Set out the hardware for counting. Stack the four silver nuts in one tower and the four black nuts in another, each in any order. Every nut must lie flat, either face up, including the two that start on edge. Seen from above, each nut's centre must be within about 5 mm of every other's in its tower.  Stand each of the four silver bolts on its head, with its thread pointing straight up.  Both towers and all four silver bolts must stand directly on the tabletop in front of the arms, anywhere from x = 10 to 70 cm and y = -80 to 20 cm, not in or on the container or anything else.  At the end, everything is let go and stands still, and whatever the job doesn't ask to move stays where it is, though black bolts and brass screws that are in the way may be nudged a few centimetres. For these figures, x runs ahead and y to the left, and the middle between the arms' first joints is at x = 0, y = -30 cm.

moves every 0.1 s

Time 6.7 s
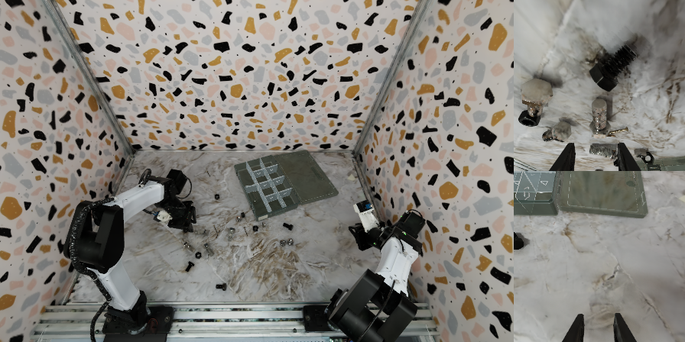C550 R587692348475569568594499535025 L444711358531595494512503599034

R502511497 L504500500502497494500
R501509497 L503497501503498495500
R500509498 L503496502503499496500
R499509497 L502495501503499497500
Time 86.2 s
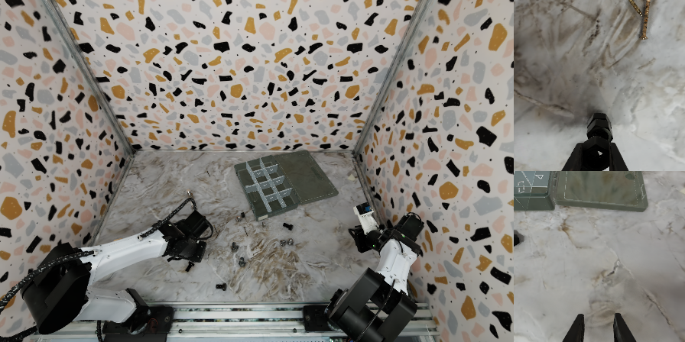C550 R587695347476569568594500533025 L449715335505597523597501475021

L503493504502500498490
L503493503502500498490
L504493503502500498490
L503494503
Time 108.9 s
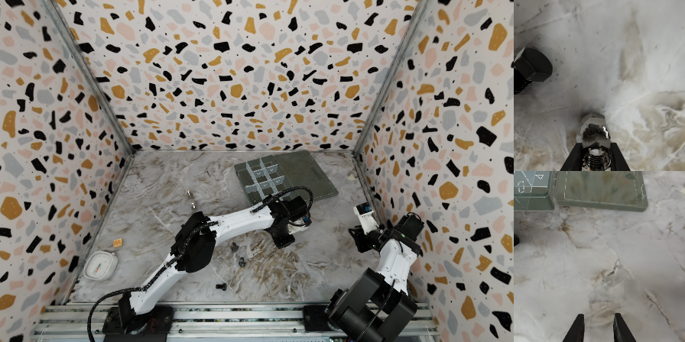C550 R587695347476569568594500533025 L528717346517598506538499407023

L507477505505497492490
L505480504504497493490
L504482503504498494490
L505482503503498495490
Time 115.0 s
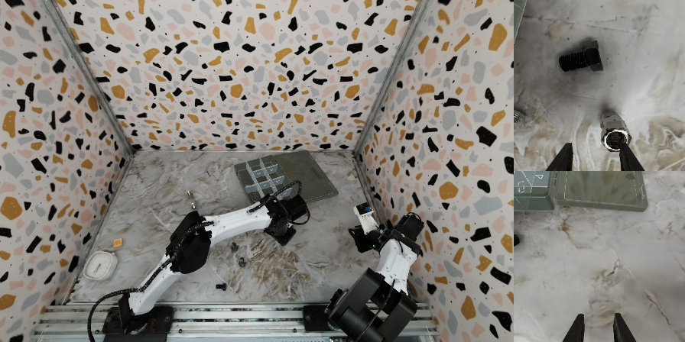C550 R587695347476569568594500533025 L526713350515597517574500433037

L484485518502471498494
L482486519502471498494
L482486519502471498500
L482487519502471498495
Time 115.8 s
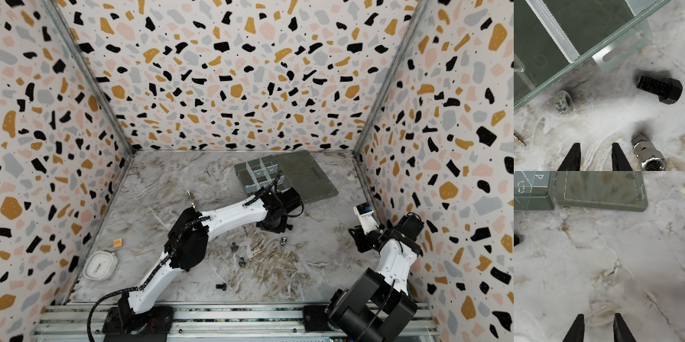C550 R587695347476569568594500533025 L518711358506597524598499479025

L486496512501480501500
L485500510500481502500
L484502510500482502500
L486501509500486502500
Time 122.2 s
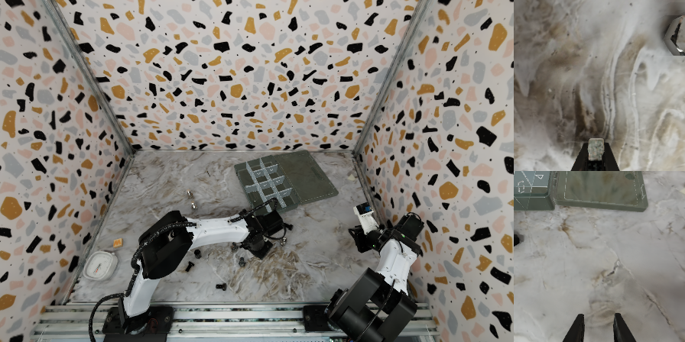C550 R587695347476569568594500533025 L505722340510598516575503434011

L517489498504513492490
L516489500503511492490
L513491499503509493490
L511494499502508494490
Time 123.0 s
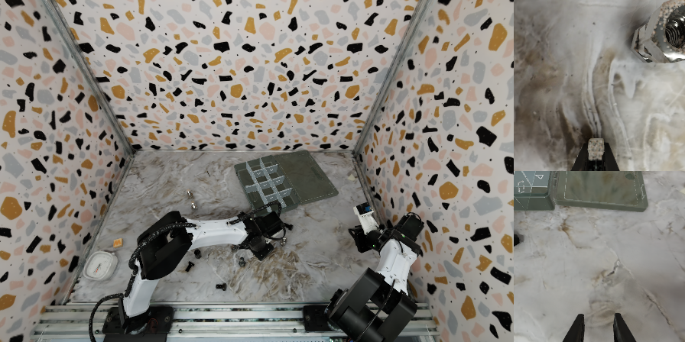C550 R587695347476569568594500533025 L509722341518597518564502424011

L504499496499503498490
L503499495499502498490
L503499496
L502499496
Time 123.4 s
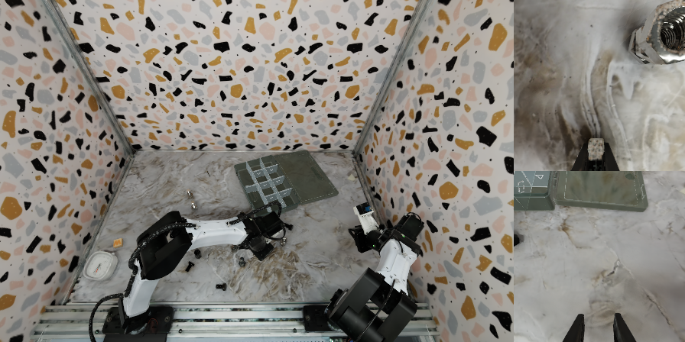C550 R587695347476569568594500533025 L509722341519597518564502423011

L502499496
L502499496
L501499496
L501499497
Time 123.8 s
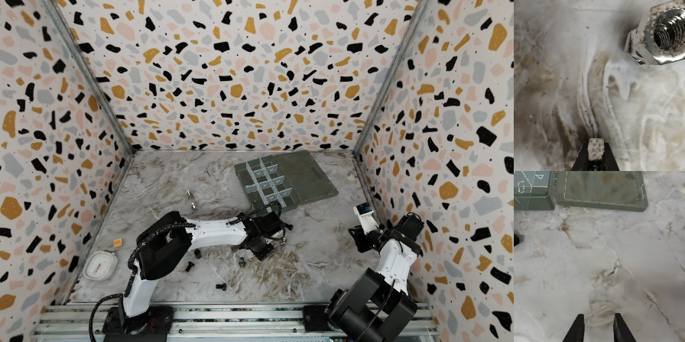C550 R587695347476569568594500533025 L509722341520596518563501423011

L500499497
L500499497
L500499498
L499499498
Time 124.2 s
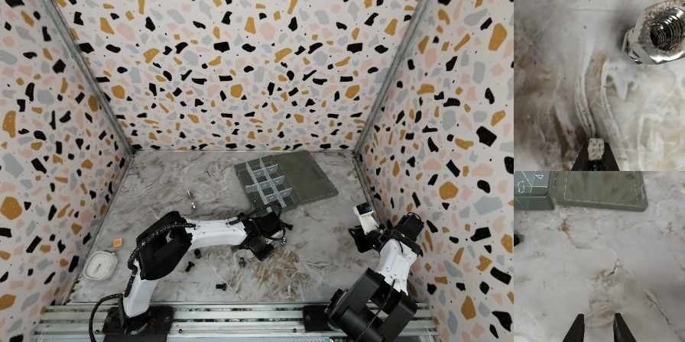C550 R587695347476569568594500533025 L509722340520596517563500422011

hold
hold
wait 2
L499499500500500501528
L499499500500500501528
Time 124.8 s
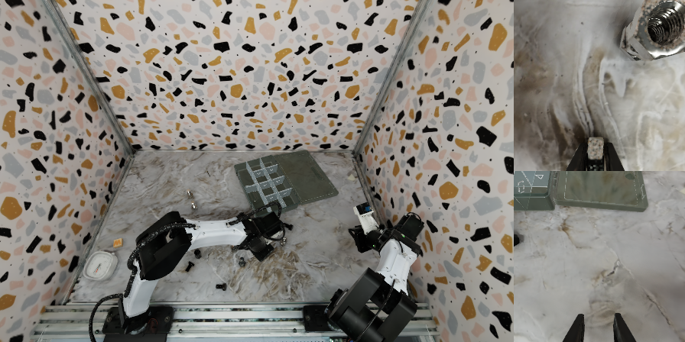C550 R587695347476569568594500533025 L509723339519597516563500422027

L500499501500500500521
L503497505
L504497505
L504497505
L504491505502506501500
L503485505502512504500
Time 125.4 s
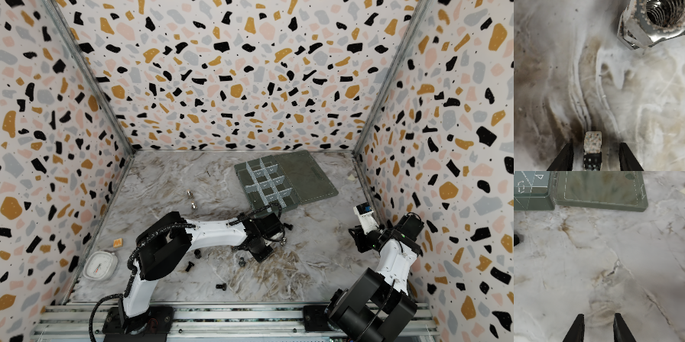C550 R587695347476569568594500533025 L508722339518597515560501420037

L503483505503518507500
L503485504503522509500
L499492502502524512500
L496498499501525514500
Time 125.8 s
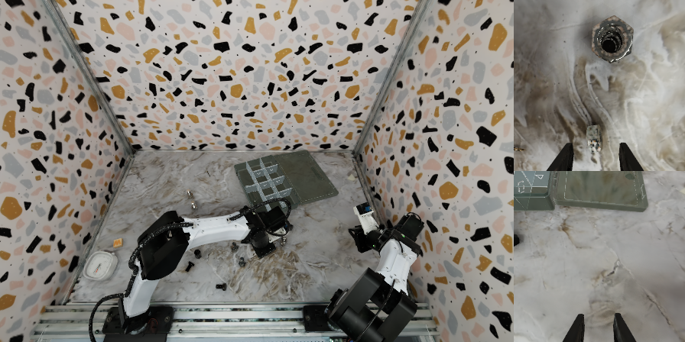C550 R587695347476569568594500533025 L511716340517598514543505410037

L494501498501526515500
L494499498501526516500
L495498498501527515500
L496497499502527515500
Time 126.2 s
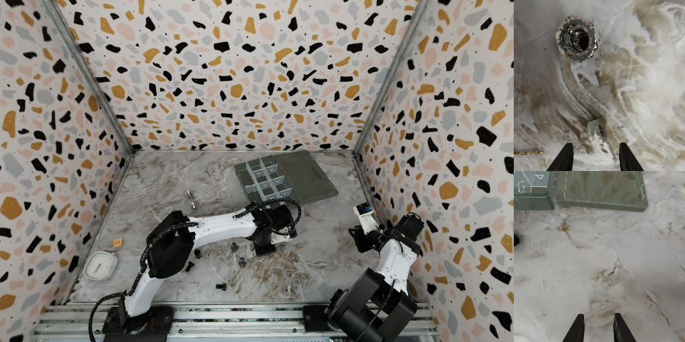C550 R587695347476569568594500533025 L511714340509599512519510402037

L495497498502527515500
L495498498502527516500
L495498498502527516500
L494498497501526516500
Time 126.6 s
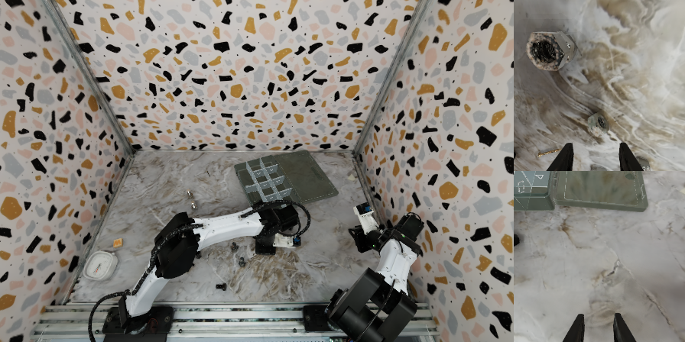C550 R587695347476569568594500533025 L511712339501599513491513401037

L493498497501526516500
L494498497501526516500
L494498497502526516500
L495498497502527516500
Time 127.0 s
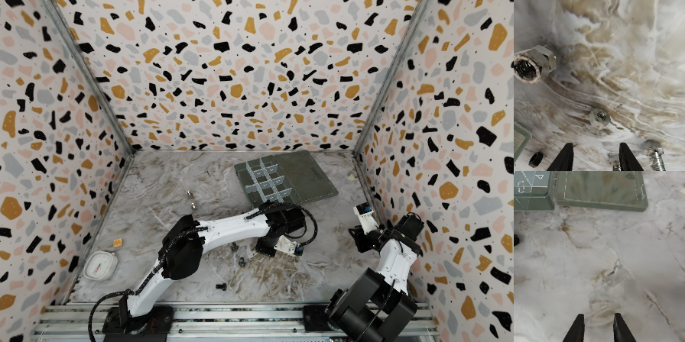C550 R587695347476569568594500533025 L512710338494599516465513407037

L494498497502527516500
L495498498502526516500
L495498498502526516500
L495498498502526517500
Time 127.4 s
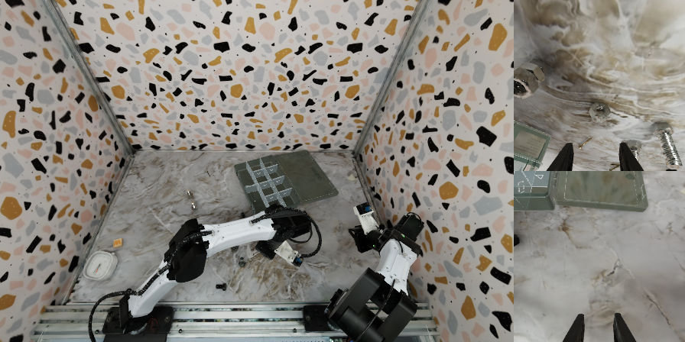C550 R587695347476569568594500533025 L513708337488597521442510419037

L495498497502526517500
L495498497502526517500
L493500499501519514500
L493501500501512510500
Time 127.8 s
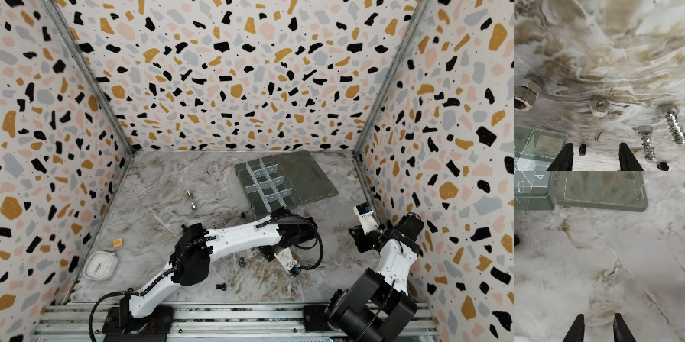C550 R587695347476569568594500533025 L513706336483595526424504435037

L493503502500506507500
L494504502500503506500
L494504502500501505500
L495504502501500505500
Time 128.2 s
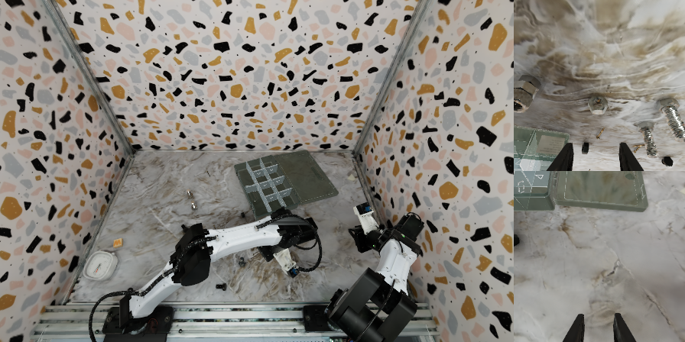C550 R587695347476569568594500533025 L512707336481595526422502438037

L496504501501500504500
L497502501
L498500500
hold
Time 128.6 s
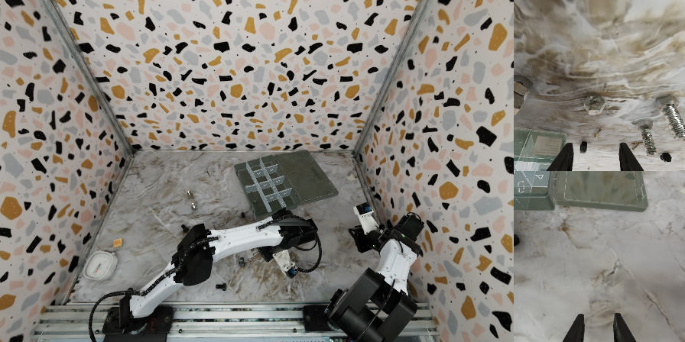C550 R587695347476569568594500533025 L511707336478594527422500438037

hold
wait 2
L499511503
L498521506
L497528508
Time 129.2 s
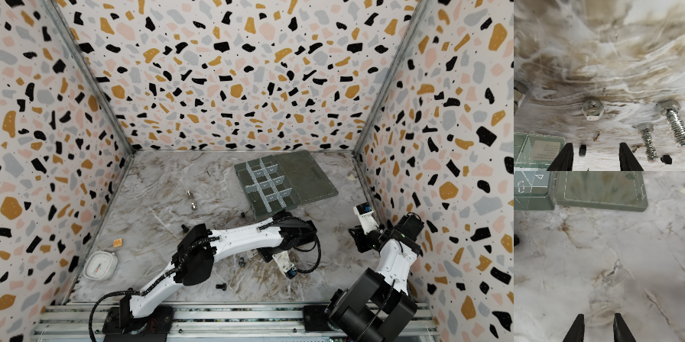C550 R587695347476569568594500533025 L511709336478594527422499438037

L498526510
L500520511500501498500
L500518510
L498517508
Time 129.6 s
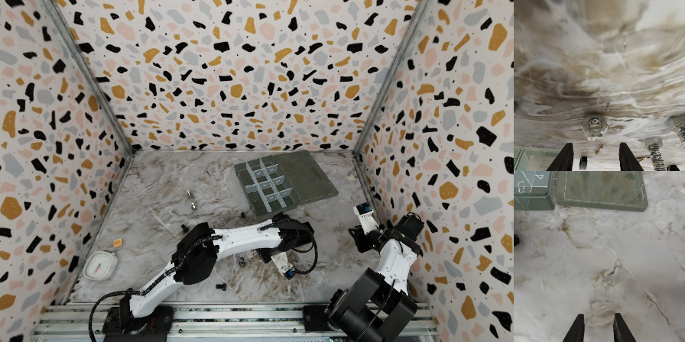C550 R587695347476569568594500533025 L511715338478594527421500439037

L498517506
L497516506
L497516506
L496517506
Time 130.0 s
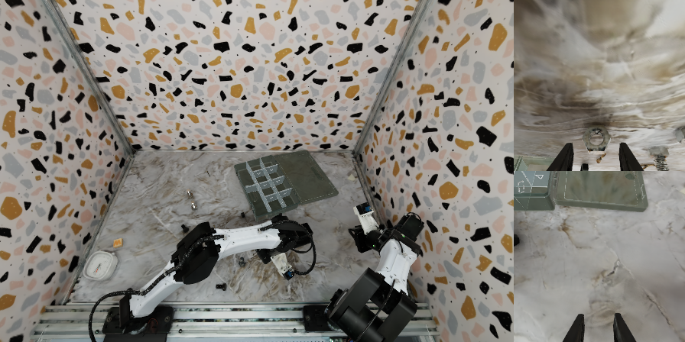C550 R587695347476569568594500533025 L511718338479594527421500439037

L496515505
L496512505
L496510504
L496508504
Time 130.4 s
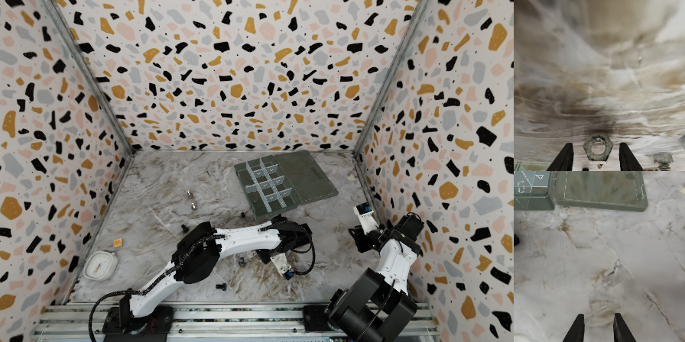C550 R587695347476569568594500533025 L511720339480594527421501439037

L496508503
L495508503
L496507503
L498504502
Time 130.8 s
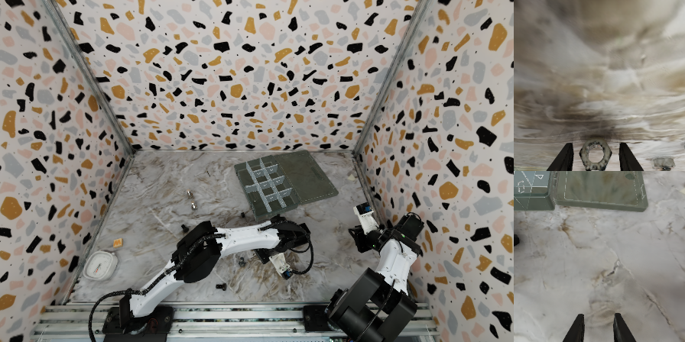C550 R587695347476569568594500533025 L510722339479594527421500439037

hold
hold
hold
hold
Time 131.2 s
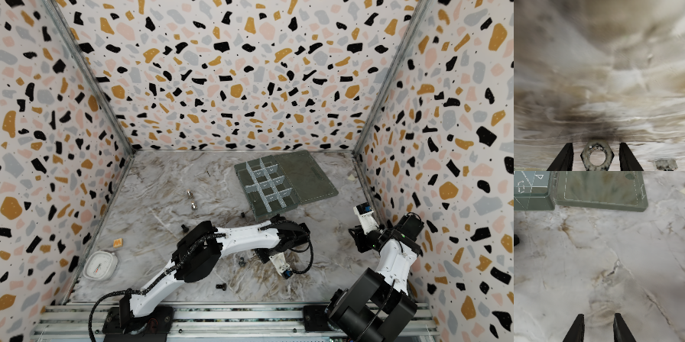C550 R587695347476569568594500533025 L510722340479594527421500439037

L500500499500500500463
L500500499500500500463
L500500499500500500477
L500500499500500500477
L500500499500500500477
L500493499497498494490
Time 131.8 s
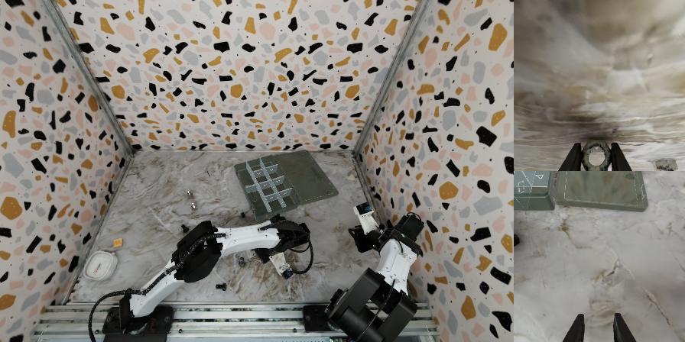C550 R587695347476569568594500533025 L510722340479594527421500439024

L500486499494496489490
L501482498490494483490
L505478499487492478490
L511475500487491474490
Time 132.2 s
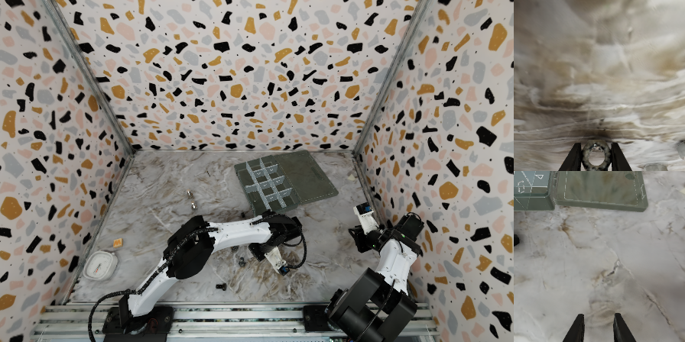C550 R587695347476569568594500533025 L506722340486598517426501433024

L517472500488492472490
L521470499488492470490
L522469499488492470490
L523469500488491470490
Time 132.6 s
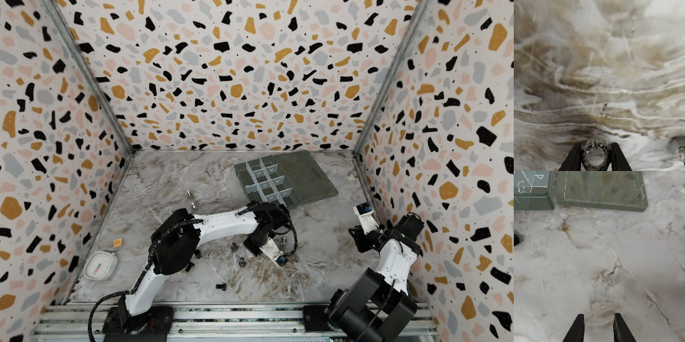C550 R587695347476569568594500533025 L506718340505600503433506426024

L524469500488491469490
L526468501488491469490
L526467501488491468490
L528465502488491468490
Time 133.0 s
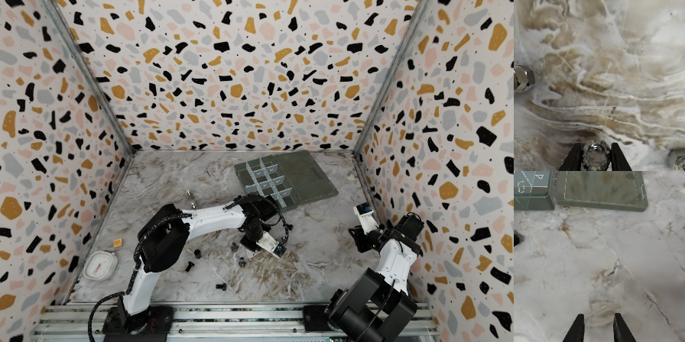C550 R587695347476569568594500533025 L508716340526596492443509419024

L528464502488491467490
L530462503488492467490
L530461504488492467490
L530459505489492466490
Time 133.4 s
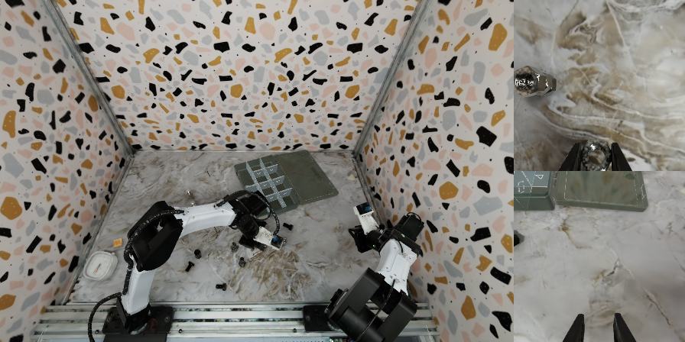C550 R587695347476569568594500533025 L511715340544589485453508412024

L530458505489492466490
L529456505489492465490
L530453506490492465490
L529452507490492465490
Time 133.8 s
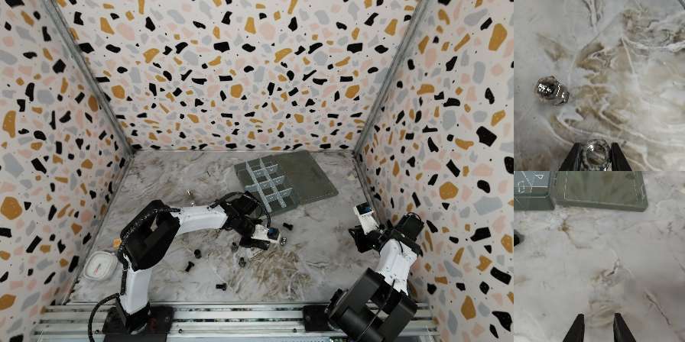C550 R587695347476569568594500533025 L514713340565573480467504406024

L530449508491493464490
L526451508495496470490
L522453508499499476490
L519455507503501482490
